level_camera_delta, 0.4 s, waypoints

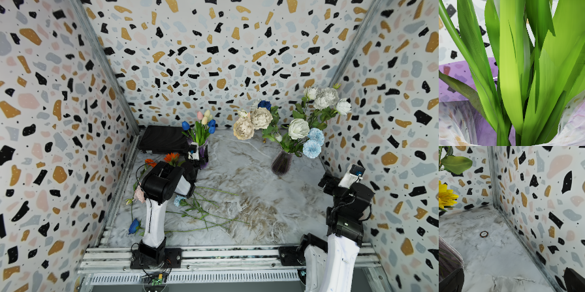R 485 616 364, 44 25 86, 89 -1 -45, 93. L -100 726 610, 17 -16 97, 99 1 -17, 80. Camera 881, 1 76 64, 100 -1 0

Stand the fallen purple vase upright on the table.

R500500500 L500499499500500500512
